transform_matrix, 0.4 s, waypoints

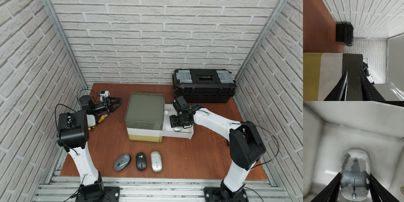R 359 -94 99, 36 12 -93, 20 -98 -6, 56. L 447 243 185, 42 -91 -1, 3 1 100, 30. Camera -122 59 880, 64 0 -77, 1 -100 1
right matrix: 0.913 0.195 0.358 0.359 0.161 -0.979 0.124 -0.094 0.375 -0.056 -0.925 0.099; gripper: 0.056
left matrix: 0.906 0.032 0.422 0.447 0.422 0.008 -0.907 0.243 -0.032 0.999 -0.006 0.185; gripper: 0.030

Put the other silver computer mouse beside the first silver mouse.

right matrix: 0.931 0.180 0.316 0.347 0.159 -0.983 0.091 -0.108 0.327 -0.034 -0.944 0.174; gripper: 0.040
left matrix: 0.906 0.031 0.422 0.447 0.422 0.006 -0.906 0.243 -0.031 1.000 -0.007 0.185
